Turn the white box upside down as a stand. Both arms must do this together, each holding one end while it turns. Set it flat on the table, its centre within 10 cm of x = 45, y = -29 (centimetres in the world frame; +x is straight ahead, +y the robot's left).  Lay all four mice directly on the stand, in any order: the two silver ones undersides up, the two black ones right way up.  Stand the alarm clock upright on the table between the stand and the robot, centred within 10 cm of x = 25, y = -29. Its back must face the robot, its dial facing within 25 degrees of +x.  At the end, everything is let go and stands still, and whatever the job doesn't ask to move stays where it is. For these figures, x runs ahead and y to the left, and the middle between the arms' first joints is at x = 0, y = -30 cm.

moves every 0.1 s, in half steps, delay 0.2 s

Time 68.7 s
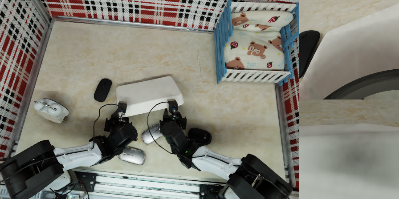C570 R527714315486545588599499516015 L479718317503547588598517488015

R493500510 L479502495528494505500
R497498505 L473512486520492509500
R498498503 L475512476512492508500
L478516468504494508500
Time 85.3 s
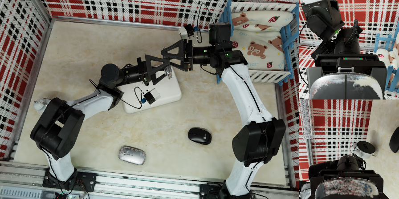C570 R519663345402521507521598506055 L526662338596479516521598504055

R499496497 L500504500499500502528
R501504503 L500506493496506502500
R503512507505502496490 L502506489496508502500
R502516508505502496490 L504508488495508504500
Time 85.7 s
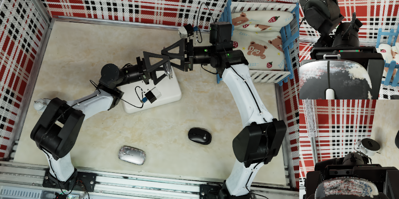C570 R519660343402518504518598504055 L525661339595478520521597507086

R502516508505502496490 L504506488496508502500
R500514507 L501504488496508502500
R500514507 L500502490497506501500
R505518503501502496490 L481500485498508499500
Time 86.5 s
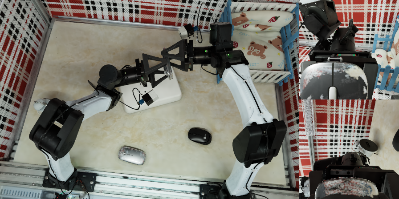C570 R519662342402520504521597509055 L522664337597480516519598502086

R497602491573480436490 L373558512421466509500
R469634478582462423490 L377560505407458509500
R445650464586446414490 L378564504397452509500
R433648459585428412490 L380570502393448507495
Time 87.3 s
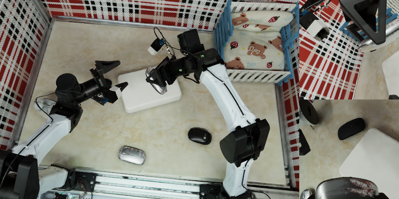C570 R507686334430571504539534585055 L481674336581514558527578443082

R470626462552402421490 L378580484393438497500
R467618467540410431490 L378562484399436496500
R464616468529420440490 L378552479401434495500
R472610481515444454490 L382544482410436494500
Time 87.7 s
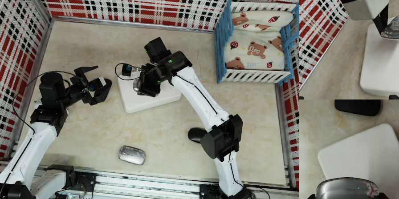C570 R496701329459591503492494599055 L458683335558547566553540425082

R482610490504466466490 L386540485417440494500
R503598492495484475490 L409534495436452495500
R512586489492494480490 L430526503453466494500
R518566488490500483533 L460518502471480497500
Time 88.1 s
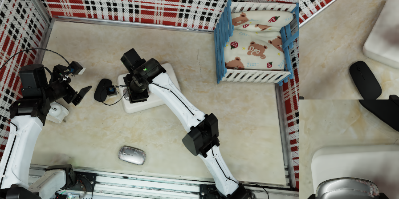C570 R490712328470595502471489595055 L441685335541568561575513435082

R519558486489502485533 L477510501484490499500
R517548490489502488528 L492508502491496499500
R515548489489502488500 L494504505
R517548485489502488500 L494502508
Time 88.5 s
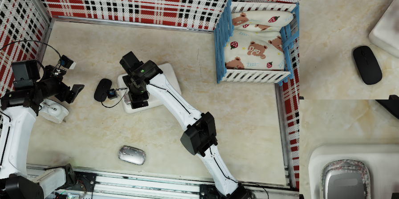C570 R491714328472596502470489595086 L438687334539572557578507438082

R519548484486502488500 L493500510
R520536482486504488500 L494500508
R521522483488504489500 L497500505
R519494486493504493500
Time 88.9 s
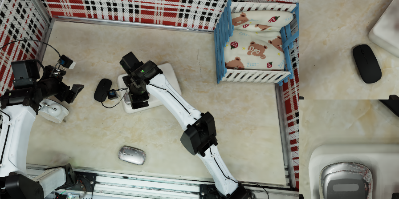C570 R491714328473596502469490595086 L438687335538573557579506439082

R518464491498504499500
R516452491502502501500
R516444491503502502500
R516454491
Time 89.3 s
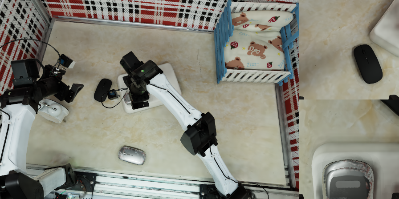C570 R491711327472596502469489594086 L437687335538573557579506439082

R515474493
R515492493495504497500
R516500491493504495500
R515502493493506495500
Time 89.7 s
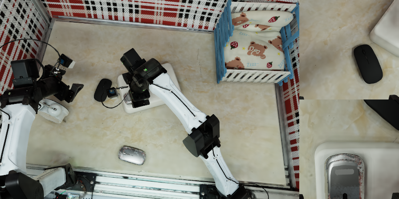C570 R491706328470595505469486594086 L437687335538573557579506439082

R515506493493504495500
R513504495495504497500
R509504497497504498500
R507504497
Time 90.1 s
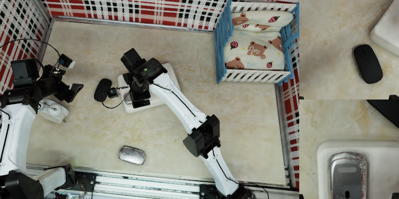C570 R492706327471596503469487594086 L437687335538573557579506439082

R505504496
R502502497
hold
R499494502
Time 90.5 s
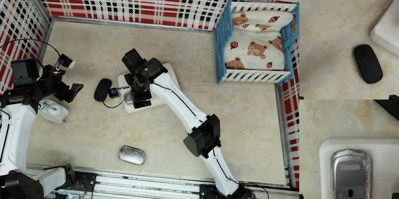C570 R494707326472596502470489595086 L437687335538573557579506439082

R499496502
hold
hold
hold
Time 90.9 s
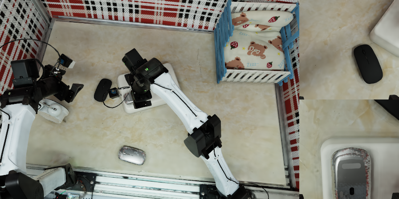C570 R494706326472596502470489595086 L437687335538573557579506439082

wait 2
R498502479495524497500 L505536493469474503500
R495502458487548494500 L506572487438446506500
R497500416482564488500 L532598493421438516500
R488492383480570486500 L552608495417440528500
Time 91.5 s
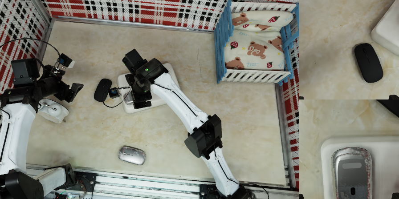C570 R496708323475597502483494598086 L439692335532581549585498447082

R488494356482574483496 L560594500434454532500
R491494348484576481500 L561576503453468533500
R494498353489580480495 L534548497472478527500
R497502357492580480500 L513526495485486519500
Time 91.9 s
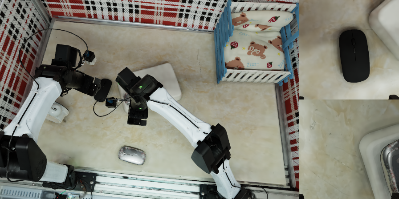C570 R495706302484599498510503599083 L452705337517596524592494460082

R498504365496570481500 L497510491492488512500
R498504370499560480500 L491504492494492508500
R499504400501542484500 L491504492495494507500
R502502423501526488500 L493506493495496507500
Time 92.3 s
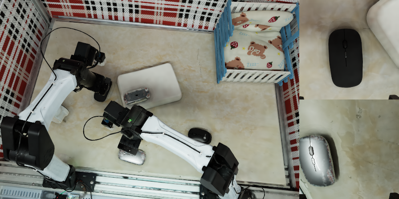C570 R493706278493600498541505591080 L455708337511597520593497464082

R506504460501516491500 L494508491495496507500
R507502483502510494500 L494508491495496507500
R508502496503506495500 L495506494497498505500
R508502498 L498504496
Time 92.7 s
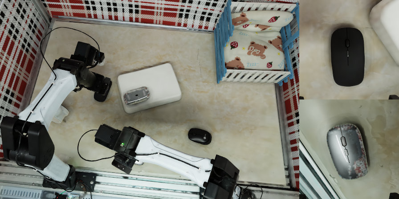C570 R492706268496600498549504587080 L454708337509598519594498466082

R507500497 L501502496
R504500498
hold
hold
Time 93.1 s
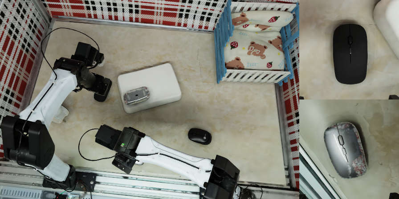C570 R493707268497600499551502586080 L454708336507598518594499466082

hold
hold
hold
hold
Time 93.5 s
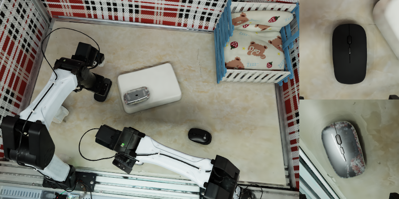C570 R494707268498600499551501586080 L454708336507598518594499466082

hold
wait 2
L499514497485498504500
L497528493469494510500
L505550518469494510500
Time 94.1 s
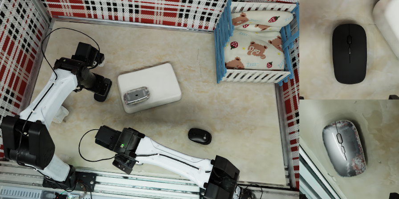C570 R494707268499600499551501586080 L454709337507599516594499466082

L511568537474496509500
L508580530484496506500
L505580521491498503500
L499570504495498504500
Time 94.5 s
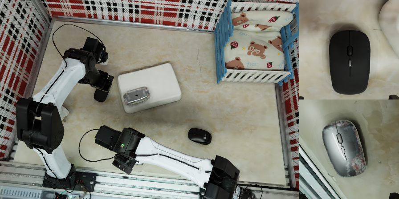C570 R494707268499600499551501586080 L455718341503600504595498468082

L496566495495498504500
L495556487493498503500
L495544487493498503500
L497528491
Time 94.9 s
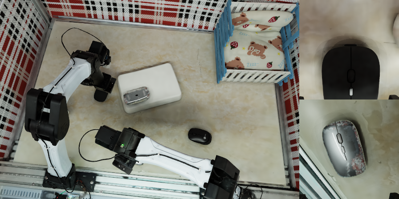C570 R494707268499600499551501586080 L455727341502600501595499468082

L498520496
L496516495
L497516493
L496516492
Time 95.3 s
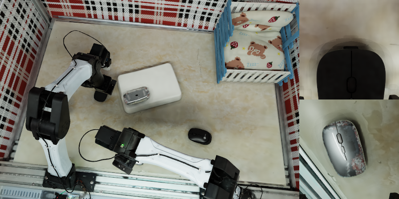C570 R494707268499600499551501586080 L455728341502600501595499468082

L497518491
L496516492
L497510493
hold
hold
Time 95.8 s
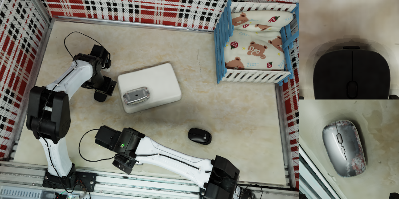C570 R494707268499600499551501586080 L455731340501600498595499469082

hold
hold
L500498500500500500460
R499498502 L500498500500500500460
L500498500500500500460
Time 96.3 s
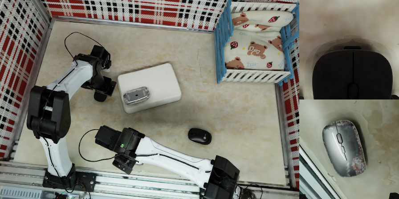C570 R494707268499600499551501586080 L455731340501600498595499469064

L500498500500500500460
L498494492494500501460
L497488483492502502460
L495458475488506504490
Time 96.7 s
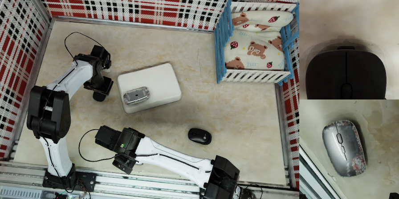C570 R494706268498600499551501586080 L455731340501600498595499469055

L494428469485510504490
L512390482489530502490
L531362494493550500490
L564362510499578497490
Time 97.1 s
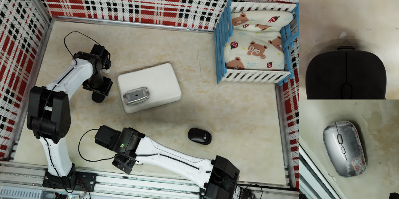C570 R493706268498600500551501586080 L455725337499600492594498467055

L586380516499598497490
L605432521498610499490
L610474527499612502490
L604524533503598502490
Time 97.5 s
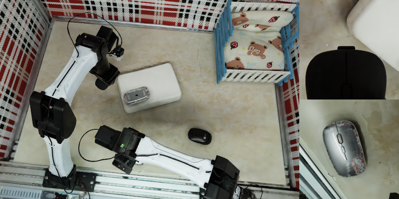C570 R493706268498600500551501586080 L469703346500600502573501432055

L597548542507584500490
L564568527504558501490
L538576519502538501490
L512564504499522502490
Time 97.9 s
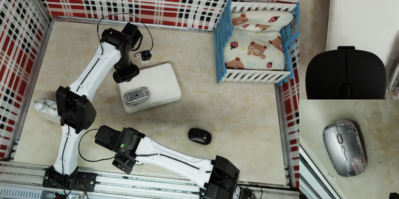C570 R493706268498600500551501586080 L486711351500600502538502407055

L500552500497512501490
L498534503500508500523
L499518504501506498523
L501510506501504498521
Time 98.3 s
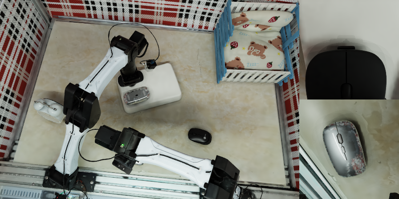C570 R493706268498600500551501586080 L486720350498600499531500405066

L499506502
L498506496
L496504492496504499500
L491492484492504502500
L487478477488504504500
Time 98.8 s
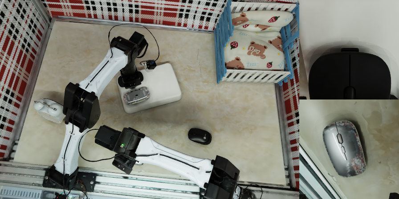C570 R493706268498600500551501586080 L486720350499600500531500405077

L496446488493498495500
L511416502502494487500
L512392504510478468500
L510382492510464454500
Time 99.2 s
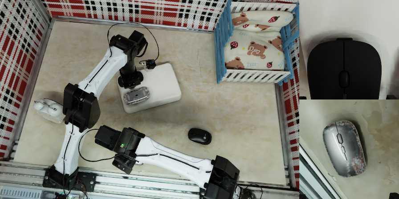C570 R493706268498600500551501586080 L486714350499600500531501405077

L484364463505450443506
L472328456510440432506
L465308449514436423507
L465304445513436417500
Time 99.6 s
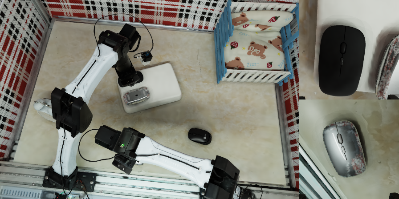C570 R493706268498600500551501586080 L483700344516599502550494413082

L470314441509442416500
L473324440506448417500
L471334444507458422500
L468340444511464427500
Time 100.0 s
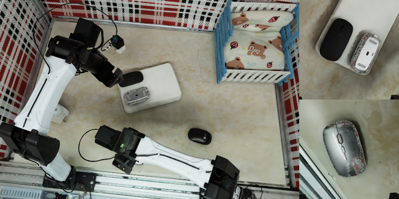C570 R493706268498600500551501586080 L473670333549585522573475436085

L473368457514476444500
L478396468516484460500
L494434484513494475500
L505462493510500482500
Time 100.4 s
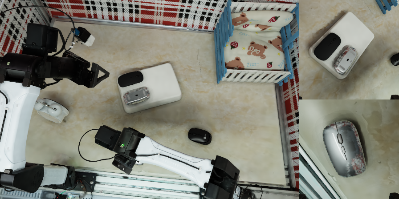C570 R493706268498600500551501586080 L466653327561571535575461447085

L508474498509504487500
L508474498510504490500
L507470500511504491500
L504470501511504491500
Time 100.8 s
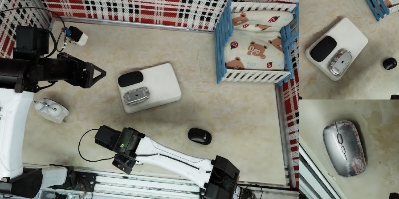C570 R493706268498600500551501586080 L466652327563569535575458449085

L504472501512502494500
L503476499511502495500
L504484498507502497500
L501492498
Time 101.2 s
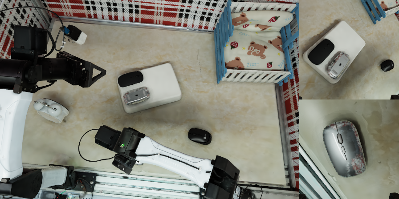C570 R493706268498600500551501586080 L467650327566566537573457446085

hold
hold
hold
hold
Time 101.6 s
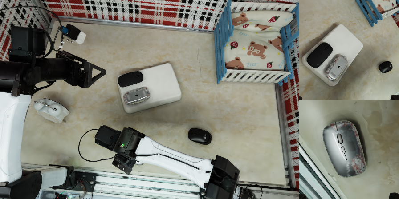C570 R493706268498600500551501586080 L467648326567564538572457445085

hold
L499504502
L499506502
L499506502
L499506502
R488526504504476505500 L499506502
R475550507506454512500 L499506502
R486584503506450509500
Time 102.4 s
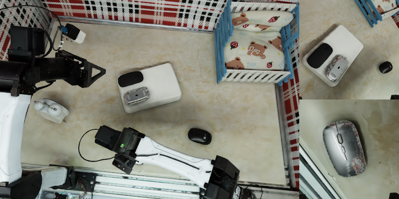C570 R493706268498600500549501587080 L467648327567564538572457445085

R499604497504454505500
R506596495502470501500
R505584496500482500500
R501560498500490500500
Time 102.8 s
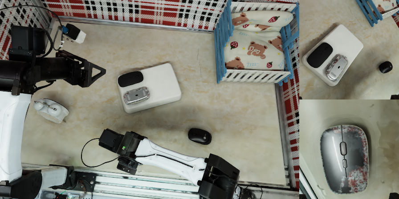C570 R495720267498600500530501596080 L467648327567564538572457446085

R505544496
R505526496
R505516496
R504510498
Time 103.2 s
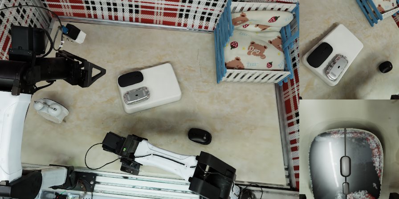C570 R495728267498600499526501597080 L467648327567564537572457446085

R505508496
R508508496
R508506496
R504502498
